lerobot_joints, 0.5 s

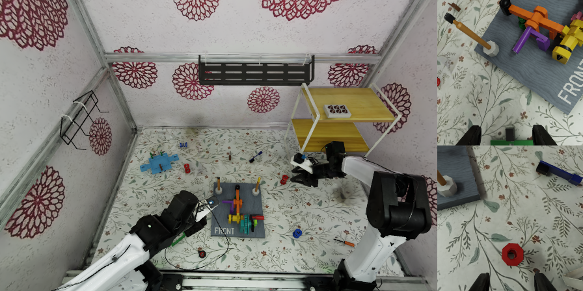R joints -7 109 70 -36 -45 -72, 395 -233 84, 26 67 -70, 94 -34 3, 42. L joints -39 50 33 -33 -5 25, 210 154 139, 56 -34 -75, -78 -52 -35, 43. Camera -74 76 833, 65 2 -76, 2 -100 -1
{"right_j1.pos": -6.8, "right_j2.pos": 109.4, "right_j3.pos": 69.8, "right_j4.pos": -36.4, "right_j5.pos": -44.9, "right_j6.pos": -71.7, "right_grip.pos": 46, "left_j1.pos": -39.3, "left_j2.pos": 49.9, "left_j3.pos": 32.9, "left_j4.pos": -33.0, "left_j5.pos": -5.2, "left_j6.pos": 25.3, "left_grip.pos": 47}

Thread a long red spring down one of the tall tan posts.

{"right_j1.pos": -6.9, "right_j2.pos": 110.7, "right_j3.pos": 71.1, "right_j4.pos": -37.6, "right_j5.pos": -44.1, "right_j6.pos": -71.3, "right_grip.pos": 46, "left_j1.pos": -39.3, "left_j2.pos": 49.9, "left_j3.pos": 32.9, "left_j4.pos": -33.0, "left_j5.pos": -5.2, "left_j6.pos": 25.3, "left_grip.pos": 46}
